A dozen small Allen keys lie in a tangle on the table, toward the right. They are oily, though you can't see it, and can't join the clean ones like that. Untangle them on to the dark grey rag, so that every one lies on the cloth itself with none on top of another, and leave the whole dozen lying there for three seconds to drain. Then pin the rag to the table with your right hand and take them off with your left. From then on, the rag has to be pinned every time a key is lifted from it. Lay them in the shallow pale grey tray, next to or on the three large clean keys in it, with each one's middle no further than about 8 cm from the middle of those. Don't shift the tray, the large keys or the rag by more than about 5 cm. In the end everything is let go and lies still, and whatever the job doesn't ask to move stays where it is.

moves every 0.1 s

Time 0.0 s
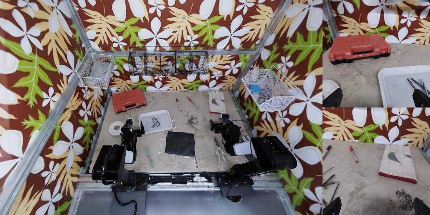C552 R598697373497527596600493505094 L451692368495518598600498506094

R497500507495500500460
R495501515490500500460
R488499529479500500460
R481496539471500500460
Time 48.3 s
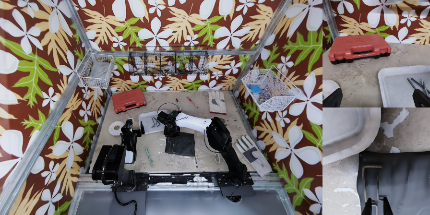C552 R515716349500600501599500486013 L451692368495518598600497506094

R502511499
R501500500500500500500
R500482501502500503500
R499469502504500505500
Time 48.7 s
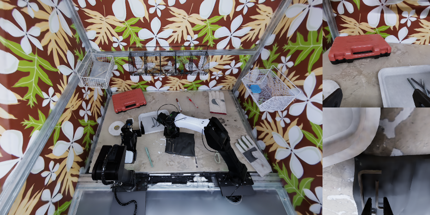C552 R516719349502600499599498486013 L451692368495518598600497506094

R500461504505497506500
R502455506506494507500
R511461514506482505500
R519471522506470501500
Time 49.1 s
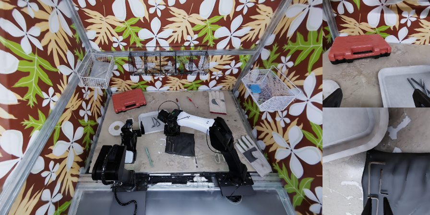C552 R515711351496600503600504495013 L451692368495518598600497506094

R530482532507454497508
R539487540508442495508
R544487544509431494500
R546487544509423493500
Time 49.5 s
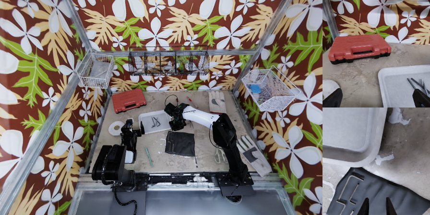C552 R526711363498600505590499543020 L451692368495518598600497506094

R544486542508419494500
R541486541507417495500
R536486536506421496500
R532486533506426497500
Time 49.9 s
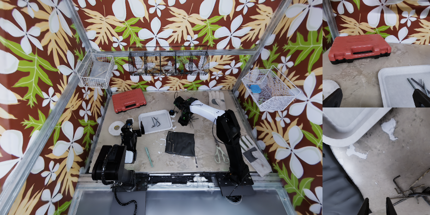C552 R540711374499600506541494591020 L451692368495518598600497506094

R523486526505440499500
R515487518504453500500
R506489509503469501500
R501491503502481502500
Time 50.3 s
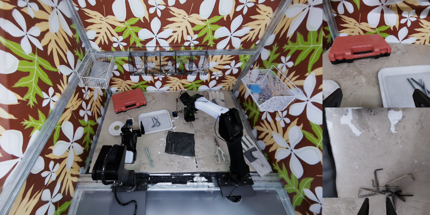C552 R546709380499600508501492600020 L451692368495518598600497506094

R498492500501489502500
R498492500501494503500
R498492500500496503500
R498492500500497503500
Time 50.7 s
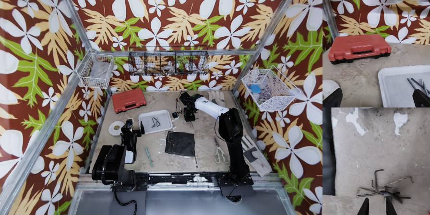C552 R546709379498600508494492599020 L451692368495518598600497506094

R498492500501498503500
R499492500
R499492501
R500493500
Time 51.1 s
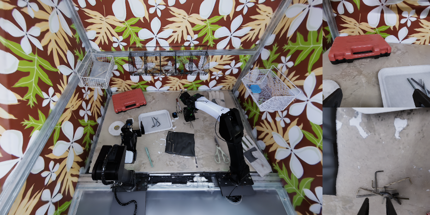C552 R545708379496600508492491599020 L451692368495518598600497506094

R500496500
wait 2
R501502500
R501502500
R501502499
R501502499
R501502499
R501502499
hold
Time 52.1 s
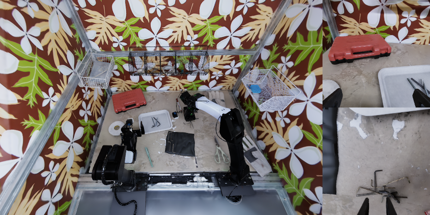C552 R545707379495599509492491599020 L451692368495518598600497506094

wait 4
R501513500497500498500
R501523500496500497500
R502531500495500496500
R502534500494500496500
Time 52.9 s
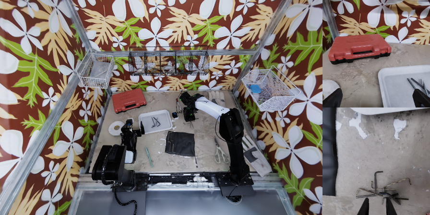C552 R545709379496600508492492599020 L451692368495518598600497506094

R502536499493500495500
R503532498494500496500
R502528499495500496500
R502524500496500497500
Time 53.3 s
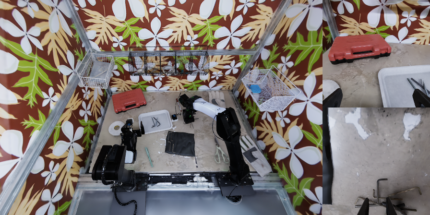C552 R545715379498600504492495600020 L451692368495518598600497506094

R502524499496500497500
R502525499496500497500
R502525499496500497500
R503525498495500496500
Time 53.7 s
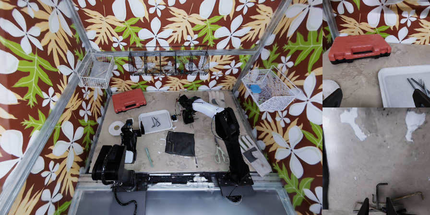C552 R545718379498600504492496600020 L451692368495518598600497506094

R503523498495500496500
R503519498496500497500
R502515499497500498500
R502512500498500498500
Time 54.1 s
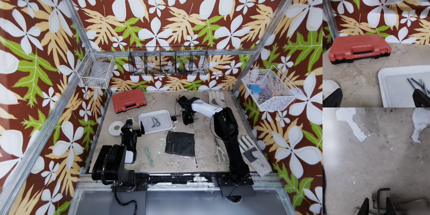C552 R545720379499600502492498600020 L451692368495518598600497506094

R502512499498500498500
R502512499497500498500
R502511499498500498500
R502509499
R501503501
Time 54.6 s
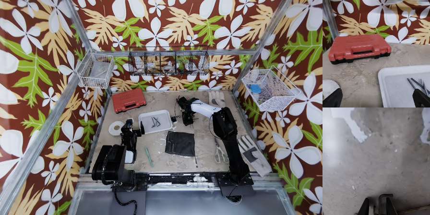C552 R545722379500600501492499600020 L451692368495518598600497506094

R501502501
R501502501
R501502501
R501502501
R501502500
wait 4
R501502500499500499479
R501502500499500499479
R501502499499500500493
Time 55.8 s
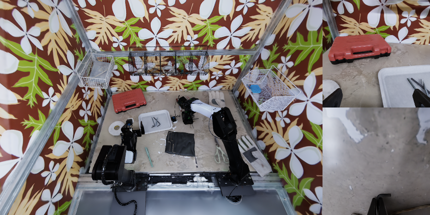C552 R545722380501600501492499600002 L451692368495518598600497506094

R501502497
R501502498
R501502497
R501502498
R501502498
R501501498
R501501498
R501502498
R501502498
R501501498
R501502498
R501496498
R501490498501500500498
R500479499503500502498
R500468499505500503498
R497460495506506504498
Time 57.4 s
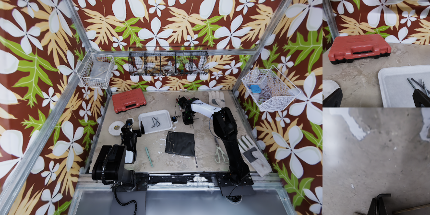C552 R546722379500600500493500600002 L451692368495518598600497506094

R492452492507512505498
R483453480506528507498
R477458469505542508498
R468467452502558508498
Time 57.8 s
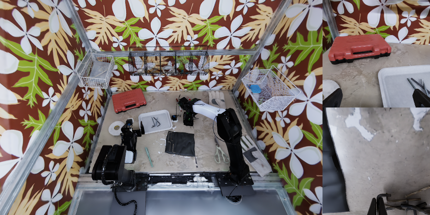C552 R545717374500600502513498599002 L451692368495518598600497506094

R462472446501570509498
R459474444501580509498
R458473445501587510498
R459473448502587510498
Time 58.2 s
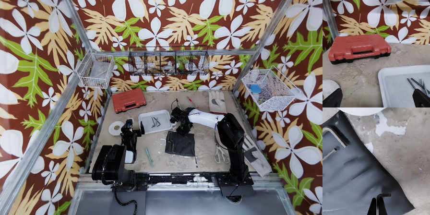C552 R535716353502600499575499566002 L451692368495518598600497506094

R460474448502587509498
R464479455502577507498
R469484462502568506498
R478487478502548505498
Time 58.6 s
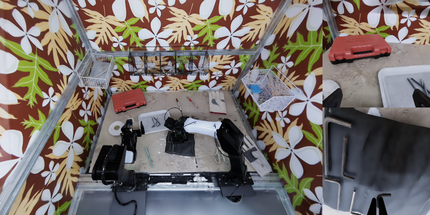C552 R527717338502600499600498507002 L451692368495518598600497506094

R487488493503531505498
R490486501503517505498
R492485503504510505498
R492485503503505504498
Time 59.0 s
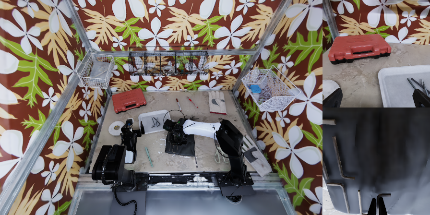C552 R525717336501600499599499488002 L451692368495518598600497506094

R493485503503503504498
R493485503503502504498
R493484502503501504498
R493485503503500504498
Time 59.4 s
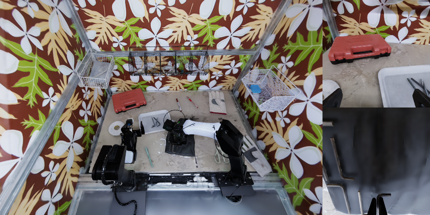C552 R525717336501600499599499486002 L451692368495518598600497506094

R494485503503500504498
R494486504503500504498
R495489503503500503498
R497494502
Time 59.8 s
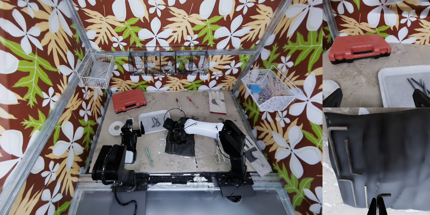C552 R524714337497600502599503486002 L451692368495518598600497506094

hold
hold
hold
hold
R500507499499500498498
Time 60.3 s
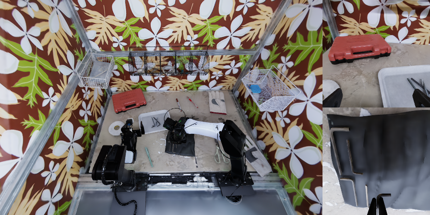C552 R524713337497600502599503486002 L451692368495518598600497506094

R500513499499500497498
R501518498498500496498
R501523498497499495498
R502525498497500495498
R502524499497500495498
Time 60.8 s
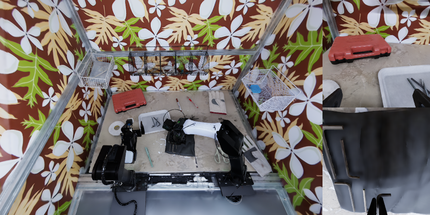C552 R524716337500600501599500486002 L451692368495518598600497506094

R501518499498500497514
R502514499498500497511
R502513499498500497508
R502512498498500497500
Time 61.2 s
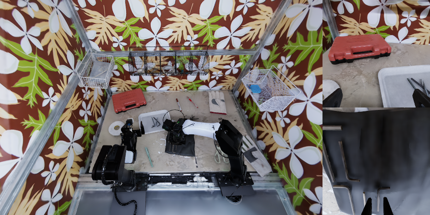C552 R524717337500600501599500486013 L451692368495518598600497506094

R502512499498500497500
R502512499498500497500
R501505499499500499500
R500495499500500501500
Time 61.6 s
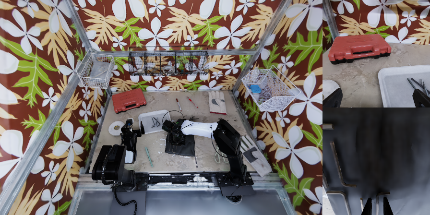C552 R524720337502600499599498486013 L451692368495518598600497506094

R499480500502500504500
R499468501504500506500
R499460507506499508500
R500455512508498508500
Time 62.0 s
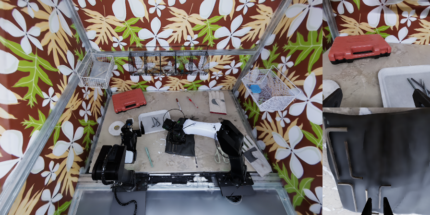C552 R523714338497600503599503486013 L451692368495518598600497506094

R505465526508496505500
R508476538509494502500
R514486554510492500500
R516492563511490498500
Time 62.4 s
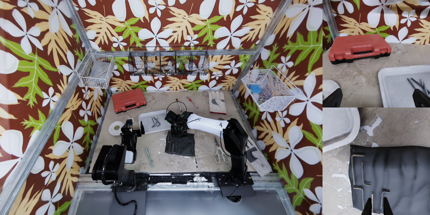C552 R524707347493599510599508489013 L451692368495518598600497506094

R517497570512488496500
R517502574512486495500
R517502576512484496500
R517500577513484497500
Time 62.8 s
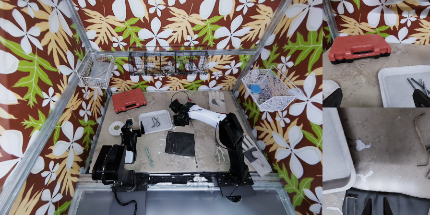C552 R531707373495598521600505499013 L451692368495518598600497506094

R516498574513484498500
R514498571512484498500
R512498562511485498500
R510499555510486499500
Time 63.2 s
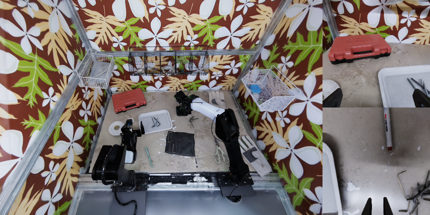C552 R536707392494595530600503509013 L451692368495518598600497506094

R508499540508488499500
R505498530506490500500
R501498518504493500500
R498498511503495501500
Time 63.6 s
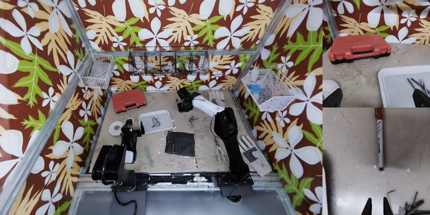C552 R540707402494594535599500517013 L451692368495518598600497506094

R497499506502496501500
R497500505501497501500
R497500505501498502500
R498500505
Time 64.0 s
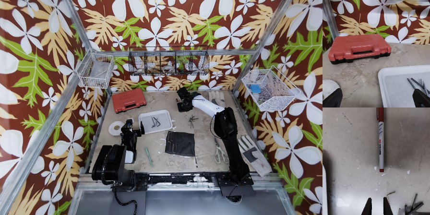C552 R539707402493593535598500518013 L451692368495518598600497506094

R498500504
R498500503
R499501502
hold
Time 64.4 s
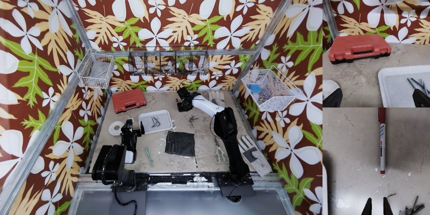C552 R539707403492593536598501520013 L451692368495518598600497506094

hold
hold
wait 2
R504500495497496498500
R508501490494493497500
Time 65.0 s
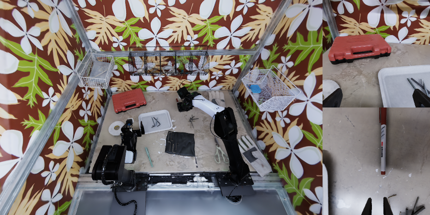C552 R539707403491593535598501521013 L451692368495518598600497506094

R516506481487487493500
R524512472482482490500
R525516469480481490500
R525517466480482490500
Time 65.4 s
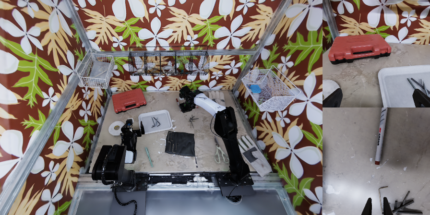C552 R544709400493597523594499534013 L451692368495518598600497506094

R517513473485488493500
R509507479490492495500
R504503485494495497500
R502501489495497498500
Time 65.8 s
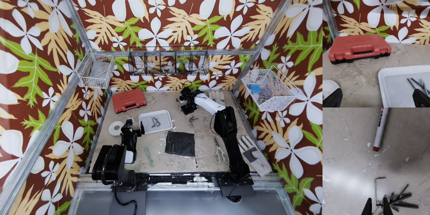C552 R547711396495599515591498541013 L451692368495518598600497506094

R502501490496498499500
R501501491496499499500
R501501492497499499500
R502501493
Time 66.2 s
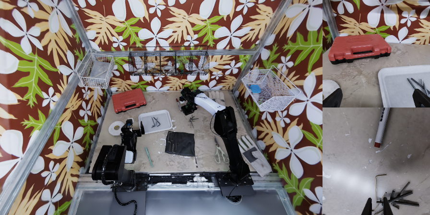C552 R547711394496599512590499543013 L451692368495518598600497506094

R501501496
R501501498
R501500498
hold
hold
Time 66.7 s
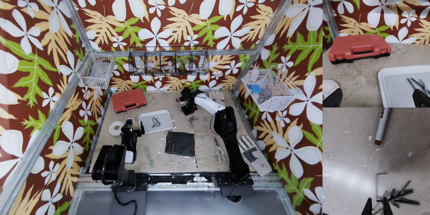C552 R548712394496599511590499543013 L451692368495518598600497506094

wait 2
R500498501
R500498501
R500498501
R499498501
R499497501
R499497501
R499497502
R500497502
R499497502
R499497501
R498506500499500500500
R498513499498499499500
R497518499497499499500
R497520498497499498500
R497524498496499498500
R498527497496499498500
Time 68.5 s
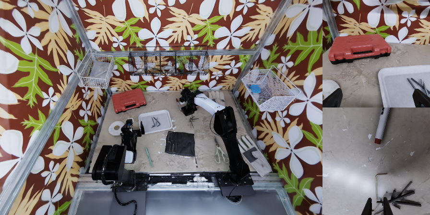C552 R548713393496599511590499543013 L451692368495518598600497506094

R498528497495499497500
R498527497496499498500
R498527497495499497500
R498526497496499498500
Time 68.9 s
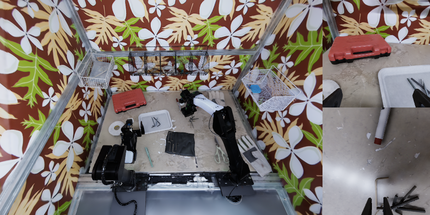C552 R548717393497600509590499543013 L451692368495518598600497506094

R498524497496499498500
R498520497497499498500
R498518497497499498500
R499518496497499498500
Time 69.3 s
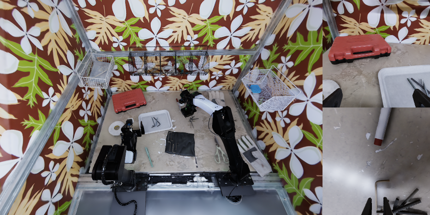C552 R548718394497600508590499543013 L451692368495518598600497506094

R499518496496499498500
R499518496496499498500
R499516496497499498500
R499508498
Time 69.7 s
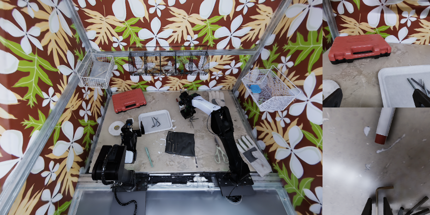C552 R548722393499600505590499543013 L451692368495518598600497506094

hold
hold
R499500500500500500487
R499500500500500500487
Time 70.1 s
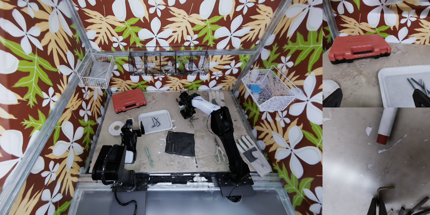C552 R547722392499600505590499544002 L451692368495518598600497506094

hold
hold
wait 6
R500494501
R500488501502500501498
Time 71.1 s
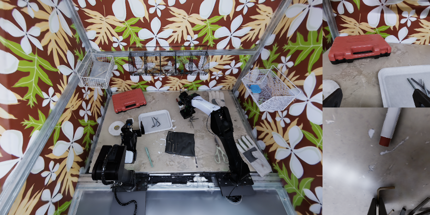C552 R547722393498600506590499544002 L451692368495518598600497506094

R500477500503500502498
R501468499504500502498
R499460494505502503498
R496453490506504504498
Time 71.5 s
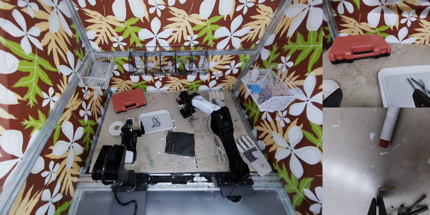C552 R547719393498600507590499543002 L451692368495518598600497506094

R492457477505510504498
R486467464502514504498
R477480450499520504498
R471485446498524504498
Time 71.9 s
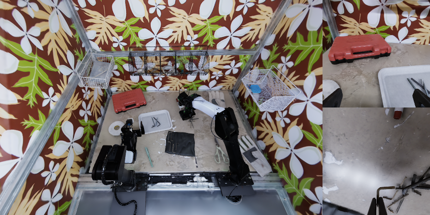C552 R542713381498600506594500533002 L451692368495518598600497506094

R467486445499528504498
R465483446499531504498
R465483450500532504498
R466483454499531504498
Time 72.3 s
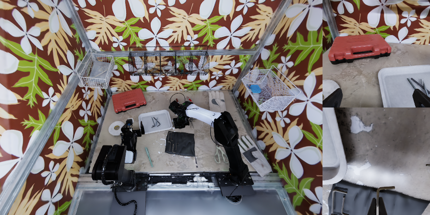C552 R529713364498600504599501510002 L451692368495518598600497506094

R474489462499527503498
R481494469498524501498
R491497480498517500498
R498500488498512499498
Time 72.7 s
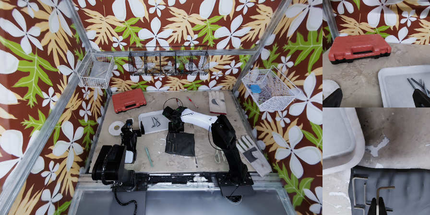C552 R522713356498600503600502491002 L451692368495518598600497506094

R502500494499507499498
R503500496499505499498
R503500496
R503500496
